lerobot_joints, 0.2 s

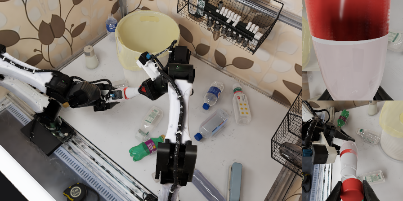R joints 34 95 101 -72 -40 -38, 239 -11 299, -11 71 -69, 97 -6 -22, 29. L joints -66 54 34 -25 -41 10, 207 113 179, 81 -22 -54, -55 -61 -57, 46. Camera -203 -398 1065, 45 36 -82, 63 -77 0
{"right_j1.pos": 33.9, "right_j2.pos": 95.1, "right_j3.pos": 101.2, "right_j4.pos": -72.1, "right_j5.pos": -40.4, "right_j6.pos": -38.2, "right_grip.pos": 31, "left_j1.pos": -65.7, "left_j2.pos": 54.4, "left_j3.pos": 34.3, "left_j4.pos": -25.1, "left_j5.pos": -40.7, "left_j6.pos": 10.1, "left_grip.pos": 50}

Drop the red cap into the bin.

{"right_j1.pos": 33.5, "right_j2.pos": 95.8, "right_j3.pos": 101.7, "right_j4.pos": -74.2, "right_j5.pos": -42.4, "right_j6.pos": -39.9, "right_grip.pos": 0, "left_j1.pos": -65.7, "left_j2.pos": 54.4, "left_j3.pos": 34.3, "left_j4.pos": -25.1, "left_j5.pos": -40.7, "left_j6.pos": 10.1, "left_grip.pos": 4}
